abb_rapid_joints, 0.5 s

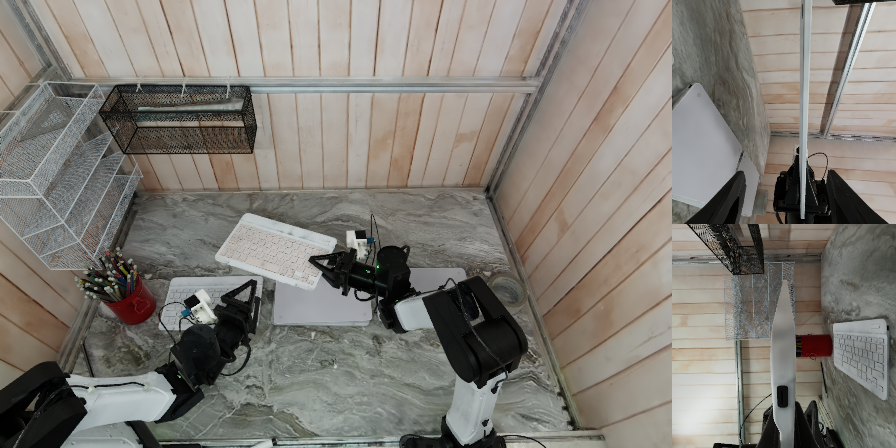R joints 23 104 41 62 -45 89, 361 -25 183, 39 92 -2, -2 -2 -100, 6. L joints -44 76 12 58 -22 -91, 293 108 169, 92 -38 -10, 8 -5 100, 60. Camera -119 -60 908, 63 -2 -78, -2 -100 0
T_ROB_R: MoveAbsJ [22.9,104.5,40.7,62.1,-44.6,88.8], vmax, fine, tool0;
T_ROB_R: g_MoveTo 6.2;
T_ROB_L: MoveAbsJ [-44.0,76.1,12.2,58.3,-21.8,-91.1], vmax, fine, tool0;
T_ROB_L: g_MoveTo 59.6;

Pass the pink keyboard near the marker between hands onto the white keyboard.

T_ROB_R: MoveAbsJ [22.9,104.5,40.5,61.9,-44.6,88.8], vmax, fine, tool0;
T_ROB_R: g_MoveTo 0.0;
T_ROB_L: MoveAbsJ [-40.1,88.0,18.0,70.2,-17.4,-90.6], vmax, fine, tool0;
T_ROB_L: g_MoveTo 60.4;
